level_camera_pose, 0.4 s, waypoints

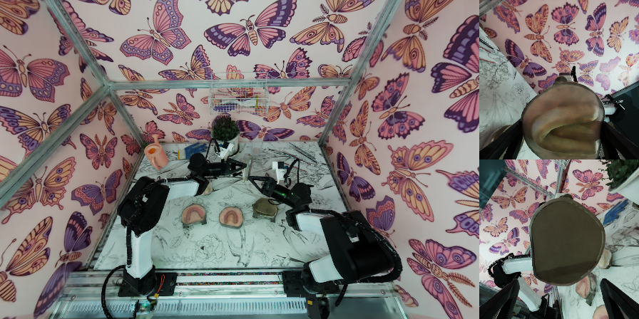R 47 576 370, -88 -11 46, 13 88 47, 95. L 15 563 422, 99 -13 -3, -12 -87 -47, 88. Camera 798, -1 77 64, 100 1 0
R512644343412489546513588547095 L504641356599487497488413453088

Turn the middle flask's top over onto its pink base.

R512643342412488545513587548095 L504639355599487497487413452060
